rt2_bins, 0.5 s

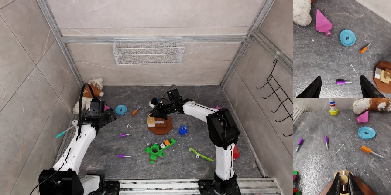R 384 29 124, 0 86 -51, 100 -3 -6, 13. L 339 284 178, 64 -5 -77, 30 -91 30, 64. Camera -122 67 897, 64 -1 -77, -1 -100 0

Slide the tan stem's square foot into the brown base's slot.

0 129 129 123 128 124 130 255 128 128 128 128 128 129 79
